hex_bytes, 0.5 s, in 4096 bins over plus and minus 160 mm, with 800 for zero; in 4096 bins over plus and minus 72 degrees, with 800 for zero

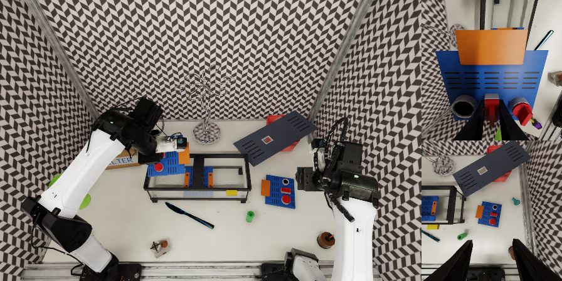R 307 620 355, -1 82 58, 100 0 1, 65. L -175 606 434, 15 93 33, 9 32 -94, 20. Camera 889, 0 78 63, 100 1 0

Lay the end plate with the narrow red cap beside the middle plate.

800800800800800800503747836AD98327F2896FFF
